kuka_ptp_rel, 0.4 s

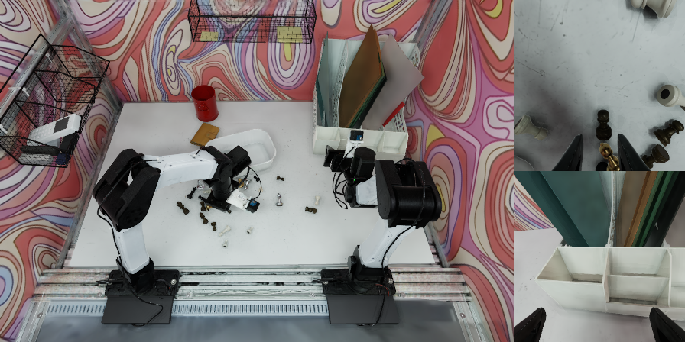R joints -3 97 25 53 -7 5, 413 -306 96, 94 6 -32, 2 -99 -11, 90. L joints -44 106 68 -52 0 71, 234 80 36, 0 0 -100, -91 41 0, 33. Camera -196 -28 879, 56 1 -83, 0 -100 -1

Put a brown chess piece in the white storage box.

L: PTP_REL {A1 -0.06, A2 0.58, A3 -1.55, A4 1.73, A5 -0.03, A6 0.23}
L: GRIP(32.6)
